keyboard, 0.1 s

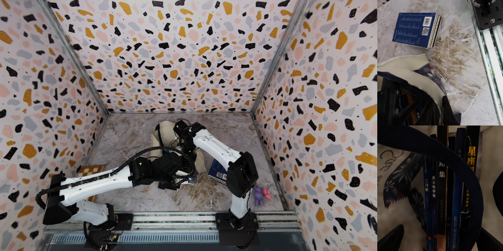R -29 732 369, -25 96 -11, -17 6 98, 91. L -21 692 263, 55 81 20, -15 33 -93, 8. Camera 895, 0 77 64, 100 0 0

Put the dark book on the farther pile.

R> f9 L> x8
